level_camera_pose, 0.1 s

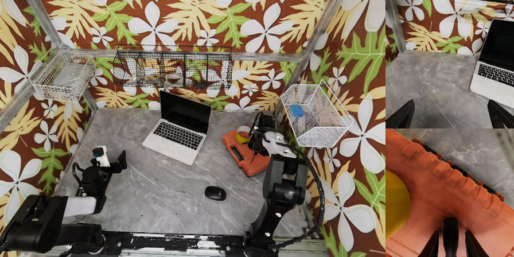R 329 811 498, 18 94 30, 85 1 -53, 34. L -360 758 443, 3 16 99, 99 -11 -1, 94. Camera 888, 0 79 61, 100 0 0
R582703375518594530585501447034 L410689361503516599599489499094

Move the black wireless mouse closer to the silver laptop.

R581696373517594530586501449034
